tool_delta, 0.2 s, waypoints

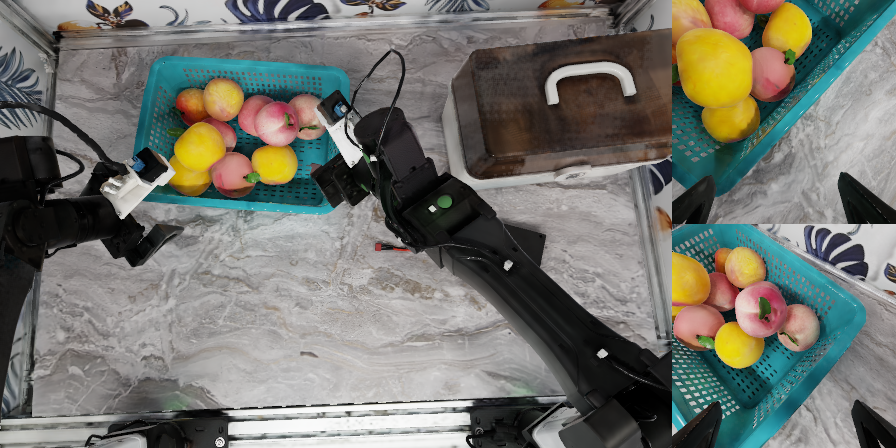R -5 620 227, -47 69 55, 77 1 64, 93. L -283 627 139, 39 87 31, 64 -1 -77, 93. Camera 787, -2 98 18, 100 2 0

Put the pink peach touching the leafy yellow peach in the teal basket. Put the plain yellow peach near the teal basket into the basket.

done
